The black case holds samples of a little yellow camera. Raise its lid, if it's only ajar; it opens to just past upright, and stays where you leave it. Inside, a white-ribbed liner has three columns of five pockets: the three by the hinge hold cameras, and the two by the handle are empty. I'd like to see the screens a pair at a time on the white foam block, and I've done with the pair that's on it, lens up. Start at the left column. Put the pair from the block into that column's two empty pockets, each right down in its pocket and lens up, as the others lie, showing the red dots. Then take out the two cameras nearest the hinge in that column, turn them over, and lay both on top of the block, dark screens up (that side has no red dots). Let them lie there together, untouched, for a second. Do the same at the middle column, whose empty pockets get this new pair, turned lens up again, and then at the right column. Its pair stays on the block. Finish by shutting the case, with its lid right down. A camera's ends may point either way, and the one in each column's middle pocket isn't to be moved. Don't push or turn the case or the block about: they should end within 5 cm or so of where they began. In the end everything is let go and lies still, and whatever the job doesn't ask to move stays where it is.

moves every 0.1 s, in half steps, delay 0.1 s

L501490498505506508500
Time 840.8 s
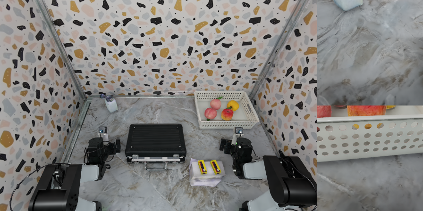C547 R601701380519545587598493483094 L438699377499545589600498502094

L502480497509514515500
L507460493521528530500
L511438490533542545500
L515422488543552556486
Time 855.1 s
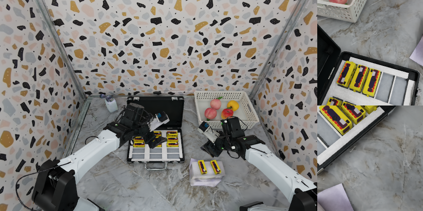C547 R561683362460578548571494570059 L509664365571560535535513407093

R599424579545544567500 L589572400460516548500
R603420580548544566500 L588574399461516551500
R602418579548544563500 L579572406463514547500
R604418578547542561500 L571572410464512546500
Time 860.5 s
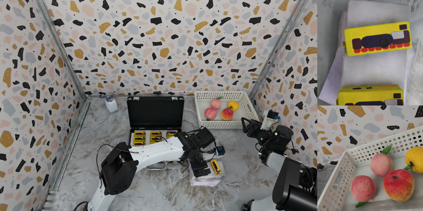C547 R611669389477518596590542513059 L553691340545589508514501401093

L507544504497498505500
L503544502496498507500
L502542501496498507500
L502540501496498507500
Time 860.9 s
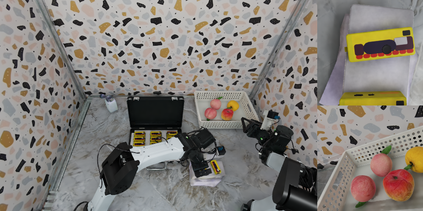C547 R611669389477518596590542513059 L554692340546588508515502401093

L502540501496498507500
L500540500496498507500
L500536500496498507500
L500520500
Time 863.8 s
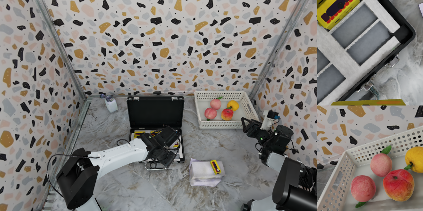C547 R611669389477518596590542513059 L508692350523592533580501440060

L358510545508418495490
L373514543507428497490
L387518540507436497490
L413520537507450497490
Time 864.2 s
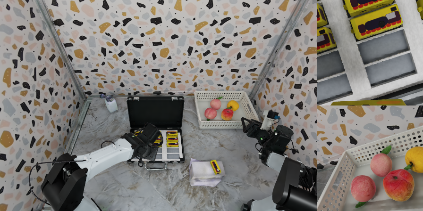C547 R611669389477518596590542513059 L487695356509591540597501476060

L429522533506460499490
L452520527506472499490
L470522521504482500490
L481522512503490502490
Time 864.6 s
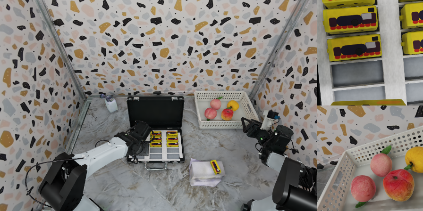C547 R611669389477518596590542513059 L478697361502590543600500495060

L485518505501494503490
L486512500
L486508500
L487508499
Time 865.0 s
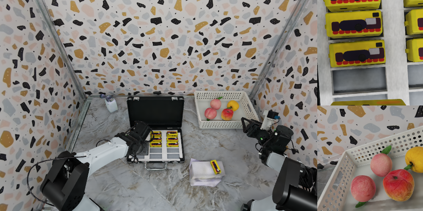C547 R611669389477518596590542513059 L478699363502590544600500497060

L485510498
L488508497
L490506496
L497502498
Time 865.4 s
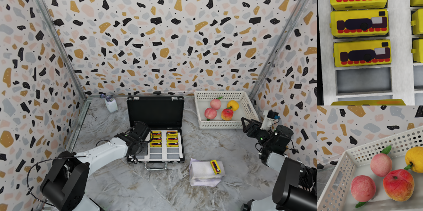C547 R611669389477518596590542513059 L476700362500590544600501499060

hold
hold
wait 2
L501518524505500496490
L501538548510498495490
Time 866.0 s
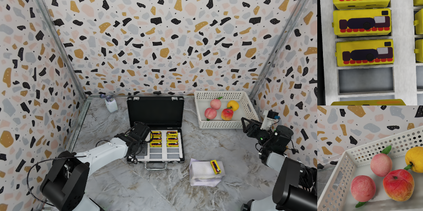C547 R611669389477518596590542513059 L476700363500590544600501499060

L501542543508500495490
L504534527504502498490
L512512515504506498490
L512504510501506498490
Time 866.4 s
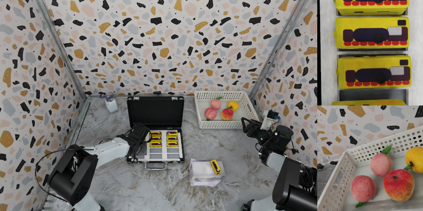C547 R611669389477518596590542513059 L475707367499589545600500502060

L508504505500506500490
L508506503
L508500503
L508500503
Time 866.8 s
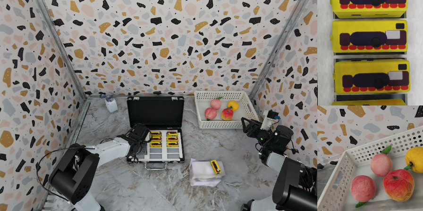C547 R611669389477518596590542513059 L475708367498589545600501502060

L508500503
L508500503
L506500502
L506500502
L506500502
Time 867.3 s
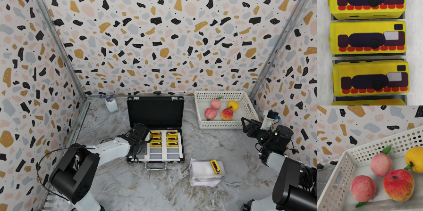C547 R611669389477518596590542513059 L475708368499589545600501501060

L506500502
L504502500
L503506499497500501490
L501510498
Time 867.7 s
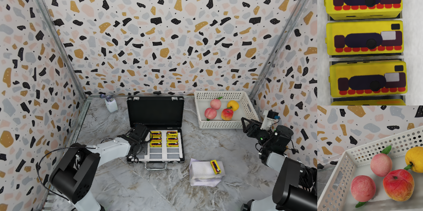C547 R611669389477518596590542513059 L475709368499589545600501500060

L499512497494500501490
L498510499
L498508499
hold
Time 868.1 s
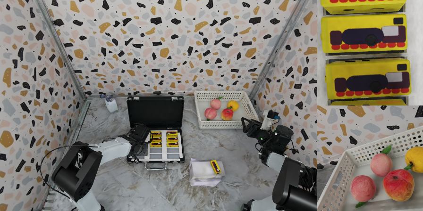C547 R611669389477518596590542513059 L475711367499590543600502499060

hold
hold
hold
L500502500499498502514
L500502500499498502514
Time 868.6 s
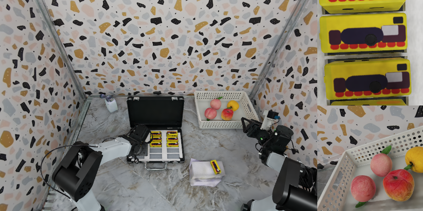C547 R611669389477518596590542513059 L475711367499590543600502499060

L500500500500500500511
L506502499
L506502499
L506502499
L504484498
L505464496
L527434487500510496500
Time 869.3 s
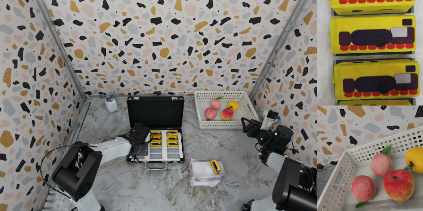C547 R611669389477518596590542513059 L474710367497590543600503500071

L548404476503520495500
L583396463505538496500
L608404453506550499500
L624426446503560502523
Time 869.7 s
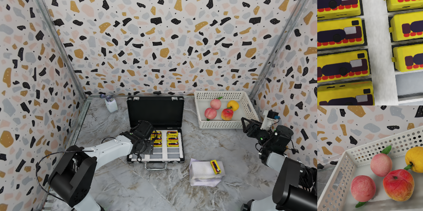C547 R611669389477518596590542513059 L485700365507590544599498487072

L622446442500562507523
L620456446499564509513
L620466448499566509500
L621470447501566510500
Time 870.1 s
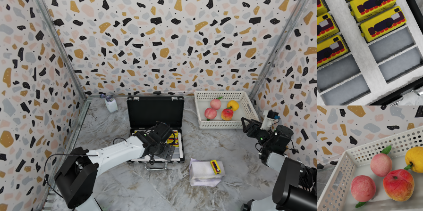C547 R611669389477518596590542513059 L509691357523589540589497455094

L622468445501568510500
L626466447502568508500
L625466449502568508500
L618472449502566508500
